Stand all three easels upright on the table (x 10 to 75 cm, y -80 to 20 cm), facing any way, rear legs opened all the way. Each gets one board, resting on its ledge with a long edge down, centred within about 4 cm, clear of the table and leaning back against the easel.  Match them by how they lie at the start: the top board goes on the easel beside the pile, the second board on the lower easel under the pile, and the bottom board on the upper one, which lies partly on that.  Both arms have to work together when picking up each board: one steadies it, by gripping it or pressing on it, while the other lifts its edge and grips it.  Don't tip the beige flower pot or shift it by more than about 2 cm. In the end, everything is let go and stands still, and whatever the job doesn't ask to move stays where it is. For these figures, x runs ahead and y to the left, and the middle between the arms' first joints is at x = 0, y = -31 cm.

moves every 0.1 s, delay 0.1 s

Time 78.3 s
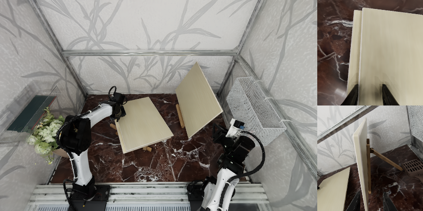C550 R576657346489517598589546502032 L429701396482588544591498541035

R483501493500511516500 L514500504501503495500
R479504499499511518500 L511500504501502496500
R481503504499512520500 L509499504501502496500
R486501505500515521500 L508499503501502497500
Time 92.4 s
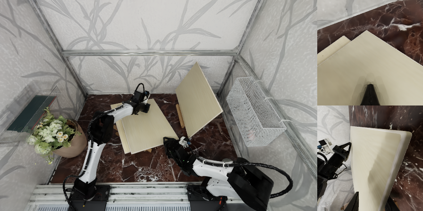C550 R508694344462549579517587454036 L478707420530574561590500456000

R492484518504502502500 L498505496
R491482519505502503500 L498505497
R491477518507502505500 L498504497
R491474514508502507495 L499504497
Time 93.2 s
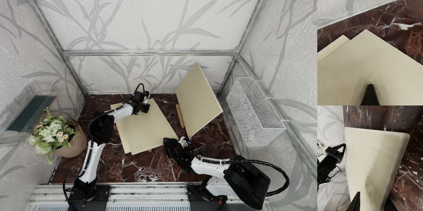C550 R509697345465554576521584450032 L477707420529574561590501456000

R492474513508501507468 L499504496
R494479510506501506483 L502505494497502501500
R498497500501499500486 L505509490495503501500
R501508495498498498488 L508512487494504501500
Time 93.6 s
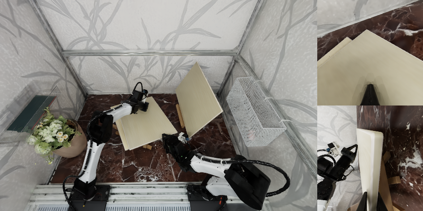C550 R506689349463544582512590458013 L475705423528572564591502459000

R501508495498498498488 L508512487494504501500
R502508496498499498488 L508512487494504501500
R501508495498499498490 L508511487494504501500
R501508495498499498490 L508512487494504501500
R502494496501500501490 L508490486494504501500
R503480496504501503490 L507468486494504501500
R503467496507502506490 L490457483491501502500
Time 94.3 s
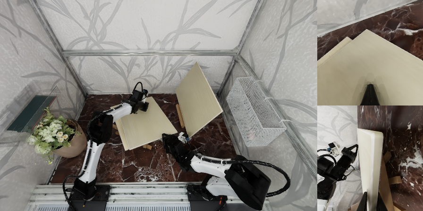C550 R506687349462542583511591459012 L475705422527573563591502459000

R503463496508503506490 L472448482490497502500
R508477497506504502491 L460450485491494502500
R513487499505504498492 L455452491494493501500
R518488502506506497493 L452451500498491500500
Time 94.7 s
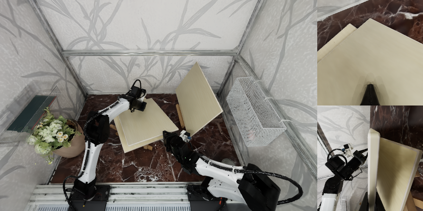C550 R507677348460533586505594466008 L468700414522585548591500459000

R517488503506506498493 L466451507504493498500
R526487505509507496493 L468447510506493498500
R536486508511508494493 L469443511508493498500
R545484509514509491493 L463440512508492498500
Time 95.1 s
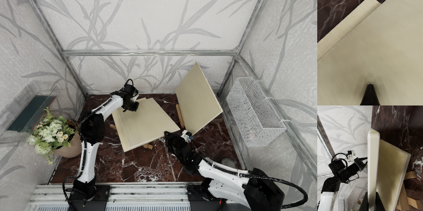C550 R510676347461532586510595469008 L455700409514592537594499466000

R537485509512509493493 L471441517512493498500
R536479509514507491493 L473439519514494498500
R536475509515505488493 L475437521515494498500
R533477508513504490493 L481437524517495497500
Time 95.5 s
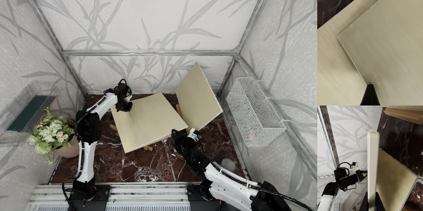C550 R521673349468527591519596479008 L444699404509596526596499473000

R519482505510502495493 L488436531521496496500
R515476503511498493493 L496439535524498496500
R518468503515495490493 L502439537525499496500
R515471502513495492493 L504438539526500496500
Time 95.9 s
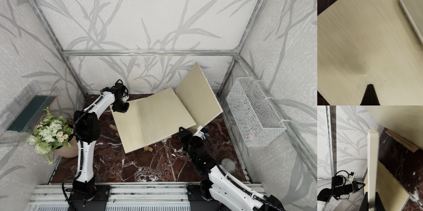C550 R531671351475524594532593484008 L439699401506598520597499476000

R506476501510496496493 L504438540527500495500
R495480500508496501493 L505438541527500495500
R502472501511494497493 L504442539526500496500
R513464502514494491493 L504454535522500496500
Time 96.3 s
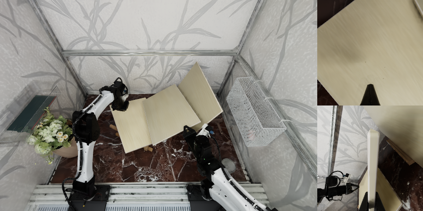C550 R537668352478522595541590488008 L439693403508596526597499476000

R521457501517493485493 L502472527516499497500
R524453501519494481493 L501491520510499498500
R522449500520493479493 L501502514506500499500
R519447499521493478493 L502504510504500500500
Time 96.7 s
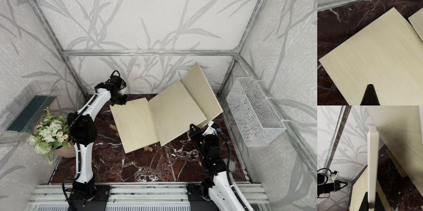C550 R547665352480520596556582495008 L440682409511591540597499476000

R517443498522492477493 L502506505
R514443496522492478493 L501507501
R506446496520492483493 L500507500
R503448496520492485493 L500506499
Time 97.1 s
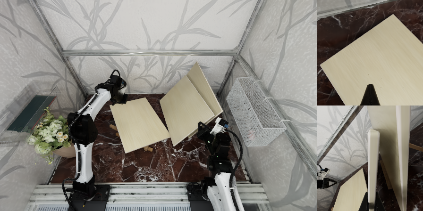C550 R557660352483518597574567501008 L440682411511590543597499476000

R502449496519493487493 L501504499
R502449496519493488493 L501504499
R503449497519494490493 L501504499
R500452497518495492493 L501504499
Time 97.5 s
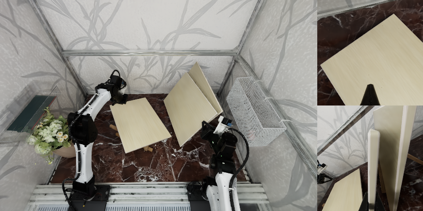C550 R560656351482515597582557506008 L440682411511590543597500476000

R498454498517495493493 L501503499
R498454498517496493493 L500503499
R500452498517496493493 L500504499
R501452498517496493493 L500503499
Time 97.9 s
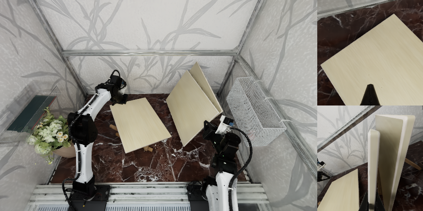C550 R562655351481514597585552509008 L440682411511590543597500476000

R502453498517497493493 L500503499
R499456498516497495493 L500503499
R496458499515496496493 L500502499
R495458499515496497493
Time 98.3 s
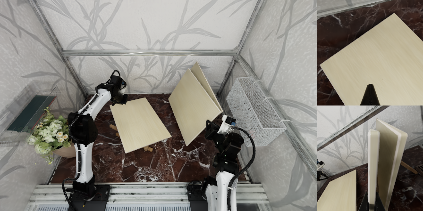C550 R564653350482513597587548510008 L440683411511590543597500476000

R495458499515497497493
R495458499515497498493
R496458499515498498493
R497460499514498498493
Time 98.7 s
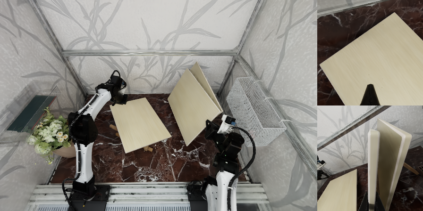C550 R564652350480512597587547512008 L440683411510590542597500476000

R497467499512499498493
R498478499509499499493
R500488500505500499493
R501496500
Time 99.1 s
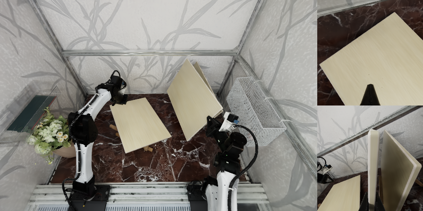C550 R563643350478502598588544519008 L440683411510590542597500476000

hold
R502502501
R502502501
R502502501
R501502501
R501502501
R501502501
R502502500
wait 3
R505505498500503499493 L510508508502501499500
R510508496501506499493 L520516516504503498500
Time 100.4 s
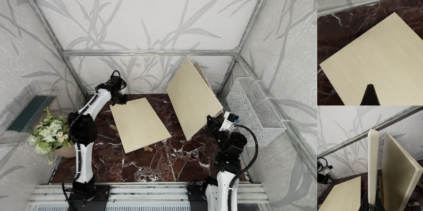C550 R563642350478501597588543520008 L440683411510590542597500476000

R514511495501509498493 L527523523506504498500
R515515495501509498493 L534526527508505497500
R514520496500508498493 L536523529510505497500
R512521496500506499493 L535519531511505496500
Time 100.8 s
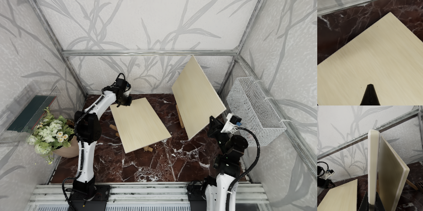C550 R566642348485498599590541514008 L447692415513589543596500472000

R509519498500504499493 L533519531512504496500
R506516499501502499493 L533520531512504496500
R503513500 L528513528512503496500
R504514500502502499493 L521512523511502496500
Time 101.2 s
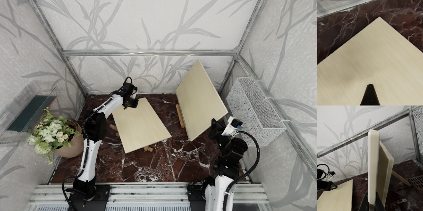C550 R569646348490500600590542509008 L456703421516587547595500468000

R504516500501502499493 L513511519510501497500
R504514500 L507507515508500497500
R502515500 L505510511505500498500
R501516500501502499493 L504512508504500499500
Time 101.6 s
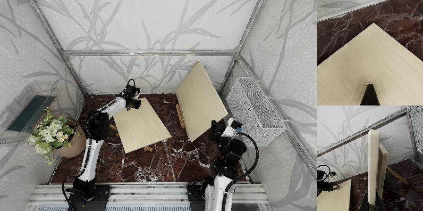C550 R570649348492500600591542508008 L460707424519583552594500466000

R498519500 L503513507503500499500
R498520500 L503514505
R499519500 L503511505
R500517500 L502510503
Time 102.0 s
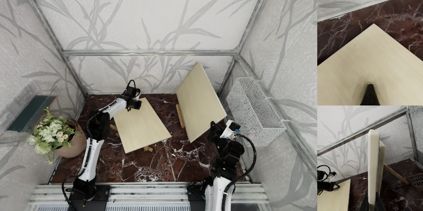C550 R569652347492499600591541508008 L460709426520582554594500466000

R500516500500501499493 L501510501
R499517500 L501510500
R498518500499500500493 L501509500
R497519500 L501509500
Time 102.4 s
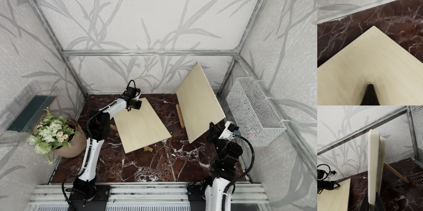C550 R568654347492499600591541508008 L460709426520581555594500466000

R498516500 L501509499
R499513500 L500509498
R500510500 L500509497
R500509500 L499508496
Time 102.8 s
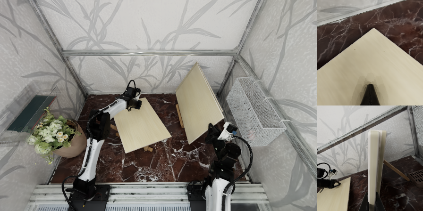C550 R568656347491500600590542508008 L461709427521580556594500466000

R500509500 L499508496
R500510500 L499508495
R501509500 L499508495
R501508500 L499507495
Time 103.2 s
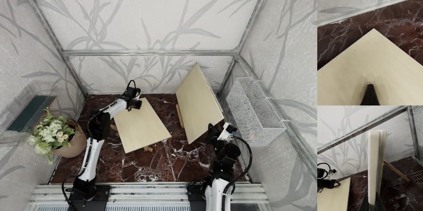C550 R568656347491498600591541509008 L461709427520580557594500466000

R501507501 L499507495
R501507501 L499507495
R501506501 L499507495
R501505500 L499507496
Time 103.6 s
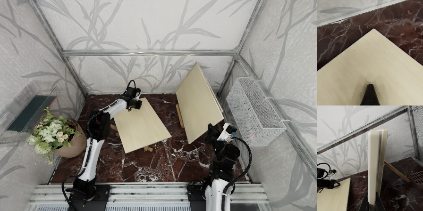C550 R568656347491497600591541509008 L461710428520580557594500466000

R501504500 L499506496
R501504500 L499505496
R501504500 L499505496
R501504500 L499506496
R501504500 L499505496
R501504500 L499505496
R500504500 L499505497
R500504500 L499505497
R500504500 L499505497
R501504501 L499505497
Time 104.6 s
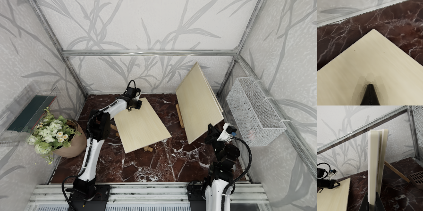C550 R567656347491497600591541509008 L461710428520580557594500466000

R501504501 L499505497
R501504501498500500525 L499505497
R501503501498500500525 L499505497
R500504500498500501519 L499505497
R497506500497498503500 L499505497
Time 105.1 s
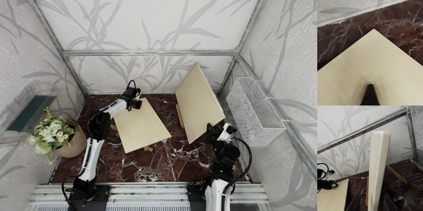C550 R568656347493496600592538508032 L461710428520580557594500466000

R497506500497498503500 L499505497
R497506500497498503500 L499505497
R499506501497498503500 L499505497
R501506501498498502500 L499505497
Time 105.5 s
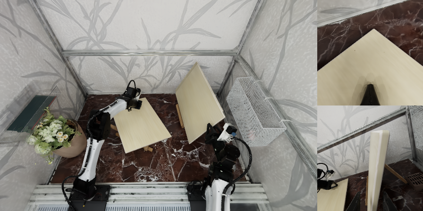C550 R568656347493497600592538507032 L461710428520580557594500466000

R497514489494495504500 L499505497
R491520476492492506500 L499505496
R488519478492491506500 L499505497
R495525478490497510500 L499505497
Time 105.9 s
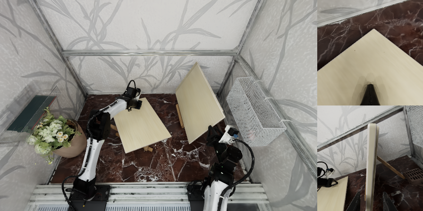C550 R570657343493499600592540507032 L461710428520580557594500466000

R505535480485503515500 L499505497
R498521478486505516500 L499505496
R486508480488503517500 L499505497
R469500489488496518500 L499505497
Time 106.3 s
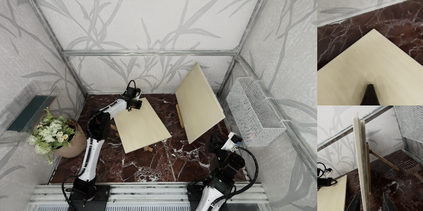C550 R571661336498506600588548499032 L461710428520580557594500466000

R468499494489495518500 L499505497
R473507501487496520500 L499505497
R478512505487499520500 L499505497
R477513508486499519500 L499505497
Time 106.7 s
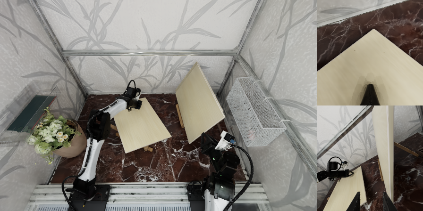C550 R557660335483513598578562506032 L461710428520580557594500466000

R473511509488498518500 L499505497
R471510509488498516500 L499505497
R470507510490498515500 L499505497
R477503509493500513500 L499505497
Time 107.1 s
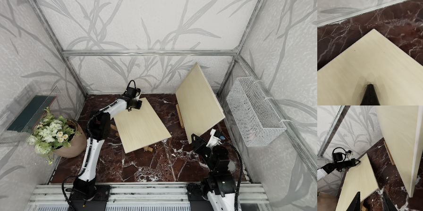C550 R544667336469526591567574501032 L461710428520580557594500466000

R478505509494501513500 L499505497
R475508508493501513500 L499505497
R469514508491499512500 L499505497
R468521509489501514500 L499505497
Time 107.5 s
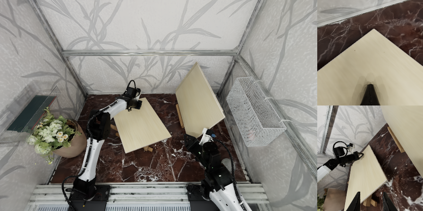C550 R534671338461532586559581496032 L461710428520580557594500466000

R469522510489503516500 L499505496
R474517510491504516500 L499505497
R475516511491504518500 L499505497
R474515511491504519500 L499505496
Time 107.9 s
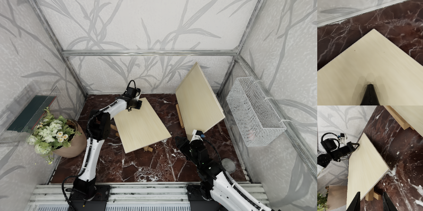C550 R524681340456542579551585483032 L461710428520580557594500466000

R475514509493503518500 L499505497
R476512506493503517500 L499505497
R479508506495503516500 L499505497
R481504506496503516500 L499505497
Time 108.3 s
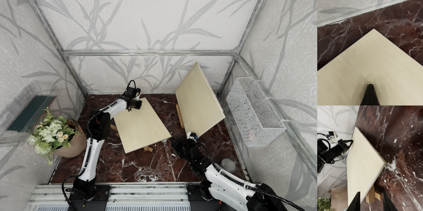C550 R517691342453547575540587470032 L461710428520580557594500466000

R484505505497502513500 L499505497
R488502502498502511500 L499505497
R488501500499501509500 L499505497
R489501500499500508500 L499505497
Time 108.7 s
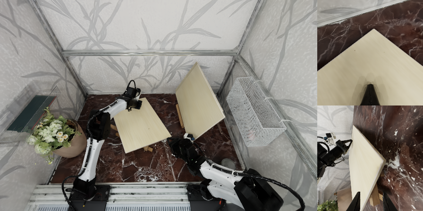C550 R513693343450546574530589465032 L461710428520580557594500466000

R491504500498500507500 L499505497
R493506499497500506500 L499505497
R492505498497500506500 L499505496
R492506497497499506500 L499505497
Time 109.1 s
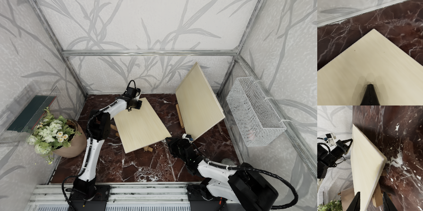C550 R511695344449545573525589462032 L461710428520580557594500466000

R493505497498499504500 L499505497
R495502497499499503500 L499505497
R496500497 L499505497
R497500497 L499505497
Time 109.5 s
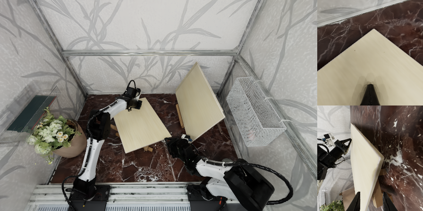C550 R510696344448545572522589460032 L461710428520580557594500466000

R497501497 L499505497
R498501496 L499505496
R498502497 L499505497
R499502497 L499505497
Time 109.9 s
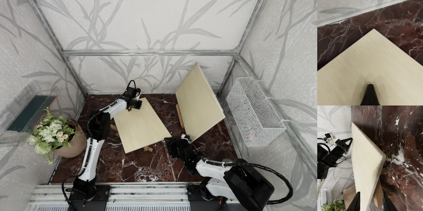C550 R509696344447544572521590461032 L461710428520580557594500466000

R500501499 L499505497
L499505497
L499505496
L499505496
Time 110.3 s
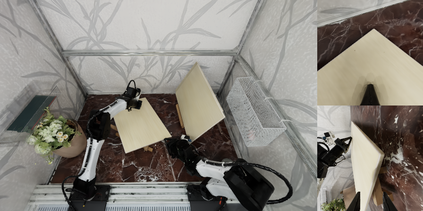C550 R509696343446544572521589461032 L461710428520580557594500466000

L499505497
L499505496
R496499503 L499505497
R492498506501500500500 L499505497
R487501512 L499505497
R483500519 L499505497
R480498525504501503500 L499505497
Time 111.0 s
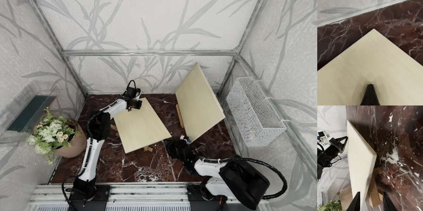C550 R508700344447548570523588458032 L461710428520580557594500466000

R478495527505501504500 L499505497
R478495528505501504500 L499505497
R480497527504501503500 L499505496
R486497520504500502500 L499505496
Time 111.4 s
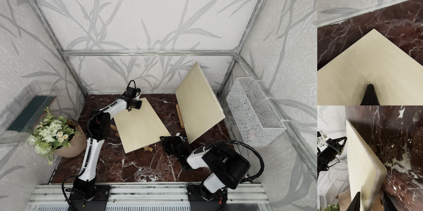C550 R502702351446546571522588459032 L461710428520580557594500466000

R492496512503500501500 L499505496
R497495506 L499505496
R497495505 L499505496
R498495505 L499505496
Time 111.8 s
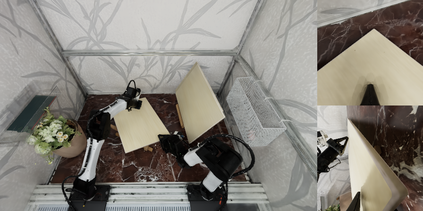C550 R500703353446545571521589460032 L461710428520579557594500466000

R497495505 L499505496
R497492505502500500468 L499505496
R498491503501500500468 L499505496
R500494500500500498479 L499504496
R506521489492498489490 L501505494497501500500
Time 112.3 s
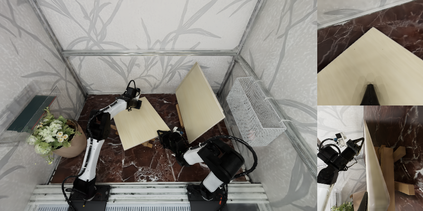C550 R498691358444531577512595471010 L460710429519579558595502468000

R508529486488499490492 L502505493496501499500
R508529486488499490492 L502504493497501499500
R508516485490499493492 L502485493497501499500
R508504485492500496492 L501467492497501499500
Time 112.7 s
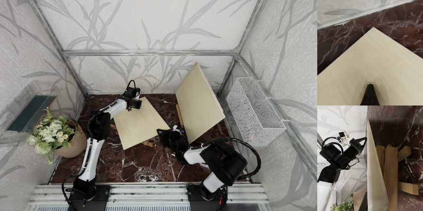C550 R498690358444531577513595472009 L460710428519579558595501468000

R507492486493501499492 L491452487495500500540
R506484488495502502492 L481439485495498500540
R504479491497502504492 L473434483497496500530
R502474495499503505492 L471430482499496499505
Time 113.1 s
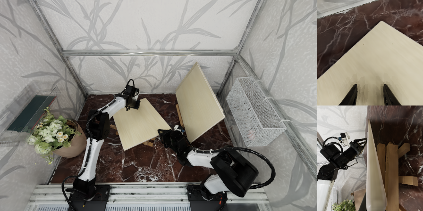C550 R499685355444533576515594470008 L456708423515586548595501469040

R502480498500503505492 L479433492504497498500
R501477500501503506493 L478431499508496497500
R506477504503504503493 L474428503510495496500
R506478505504504503493 L481428509514496496500
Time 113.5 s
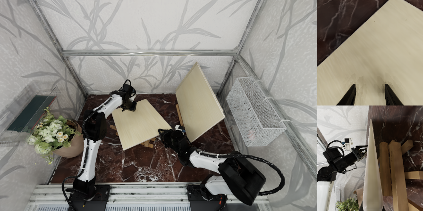C550 R500682354444533576513594468008 L449706413510593535596500471043

R505480505504504503493 L488429516517497495500
R502481505504503503493 L497431524520499494500
R502481505504503503493 L502431529522499494500
R502482505504503503493 L503431530523499494500
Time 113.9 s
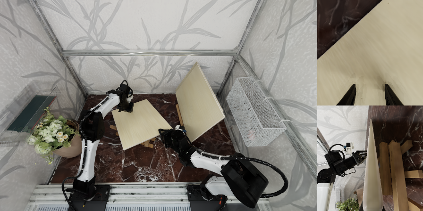C550 R500681354444534576513594468008 L445705409508596528596500473043

R502482505505503504493 L503430531523499494500
R502483505505503504493 L503432530523499494500
R506479507507503502493 L492432522519498495500
R508476508508503501493 L485441512514497496500
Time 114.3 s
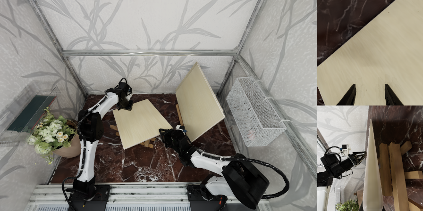C550 R501681354446534577513594468008 L445698411509593535597500474043

R520475510512503494493 L478456501508496498500
R530475513515504489493 L476471492502496500500
R524478510513502490493 L485485492
R526478505514501489493 L493494494
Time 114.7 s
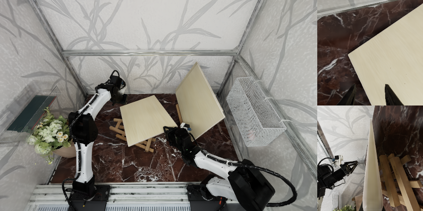C550 R509677357453534582519594472008 L438684412510590542598500479043

R528478500514500487493 L500497498
R524478497513498489493 L501497500
R525474494514497488493 L502496502
R524470492514496488493 L502496502
